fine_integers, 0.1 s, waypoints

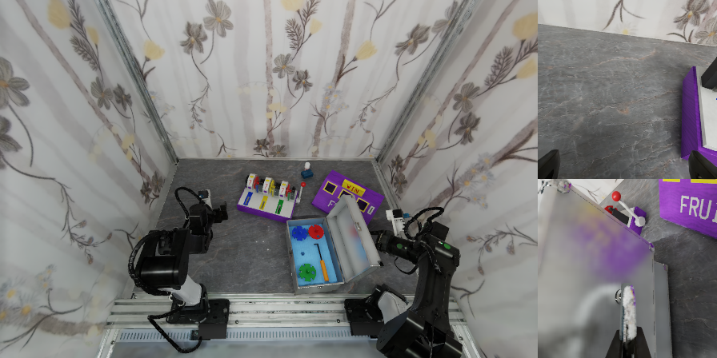R 195 -267 204, 60 64 -48, 8 -65 -76, 10. L 389 301 93, 91 -6 -41, -1 -99 11, 97. Camera -127 73 901, 63 -1 -77, -1 -100 1
19515,-26668,20389,-21554,2485,-7680,967,38870,30094,9253,25507,812,16507,9651

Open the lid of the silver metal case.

18719,-25674,20524,-21177,2642,-7077,568,38878,30091,9268,25502,809,16513,9660
